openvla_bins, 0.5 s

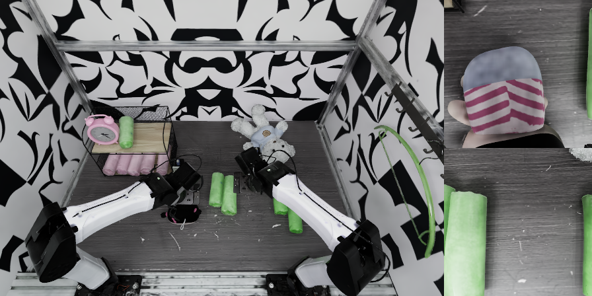R 105 125 844, -1 18 98, 100 1 1, 86. L -141 163 862, 3 16 99, 100 0 -3, 86. Camera 899, 2 -62 -79

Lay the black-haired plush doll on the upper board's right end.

139 127 127 130 128 126 255 128 128 128 129 129 128 254
